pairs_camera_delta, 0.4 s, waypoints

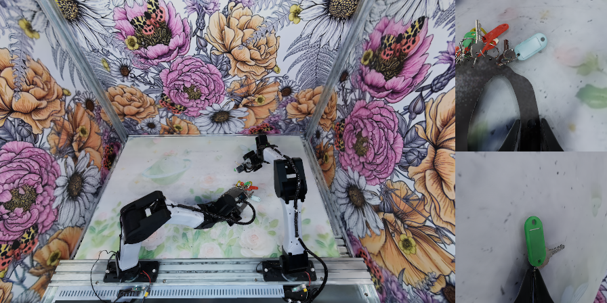R 94 75 1076, -50 32 80, -49 -87 5, 2. L 53 274 911, 59 10 80, 57 65 -50, 19. Camera 885, 0 -65 -76

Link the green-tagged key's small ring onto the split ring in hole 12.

R: position x=-7 y=-22 z=-34 rotation rx=-3.7 ry=+1.6 rz=+3.9 grip=-2 | L: position x=-2 y=+0 z=+1 rotation rx=-0.8 ry=-1.6 rz=+1.0 grip=-19
